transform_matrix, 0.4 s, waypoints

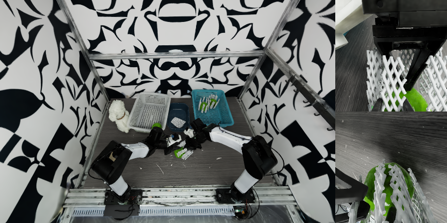R 245 -45 77, -8 55 -83, 11 -82 -56, 0. L 257 -5 91, 12 -89 -44, -99 -13 0, 19. Camera -127 63 907, 63 0 -78, -1 -100 0
right matrix: 0.990 0.109 -0.084 0.245 0.137 -0.824 0.550 -0.045 -0.009 -0.556 -0.831 0.077; gripper: 0.000
left matrix: 0.058 -0.992 0.116 0.257 -0.434 -0.130 -0.892 -0.005 0.899 0.001 -0.438 0.091; gripper: 0.019

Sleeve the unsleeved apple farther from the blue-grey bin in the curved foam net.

right matrix: 0.991 0.112 -0.080 0.245 0.137 -0.823 0.550 -0.054 -0.005 -0.556 -0.831 0.090
left matrix: 0.066 -0.991 0.112 0.254 -0.440 -0.130 -0.888 -0.002 0.895 0.009 -0.445 0.085; gripper: 0.012
